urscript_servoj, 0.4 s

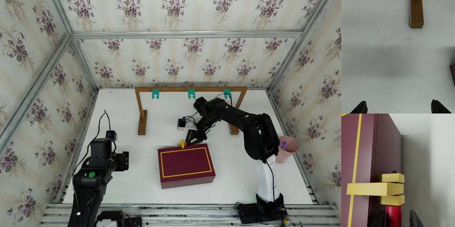R joints 24 125 97 -65 -42 -60, 327 -36 83, -29 60 -75, 93 1 -36, 28. L joints -5 49 46 -49 0 0, 238 281 180, 63 -6 -78, -9 -100 0, 70. Camera -109 95 891, 61 -6 -79, -10 -99 0
servoj([0.4244, 2.1880, 1.6997, -1.1290, -0.7272, -1.0476]) # right
rq_move(182) # right
servoj([-0.0890, 0.8482, 0.8018, -0.8597, 0.0007, -0.0029]) # left
rq_move(70) # left

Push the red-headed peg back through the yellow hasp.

servoj([0.3837, 2.1343, 1.7364, -1.2267, -0.7041, -1.0484]) # right
rq_move(185) # right
